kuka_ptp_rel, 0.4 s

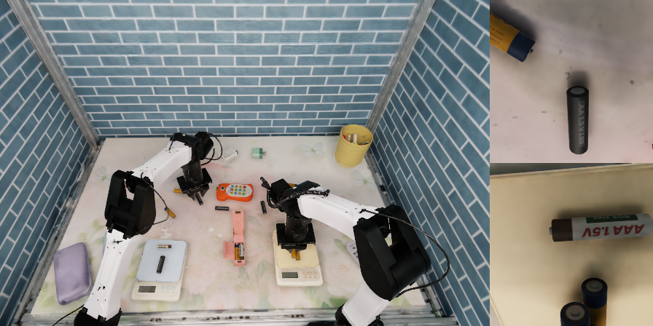R joints 28 94 59 -61 1 30, 222 -190 64, -8 -6 -100, -2 -100 6, 13. L joints -24 141 125 -75 1 -49, 431 111 49, -2 -1 -100, 43 -90 0, 29. Camera -143 -31 866, 66 -2 -75, -3 -100 1

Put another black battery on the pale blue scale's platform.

R: PTP_REL {A1 0.77, A2 -0.59, A3 -0.83, A4 -0.07, A5 0.21, A6 -0.21}
R: GRIP(0.0)
L: PTP_REL {A1 0.07, A2 2.29, A3 3.95, A4 -1.69, A5 -0.01, A6 -0.25}
L: GRIP(30.2)
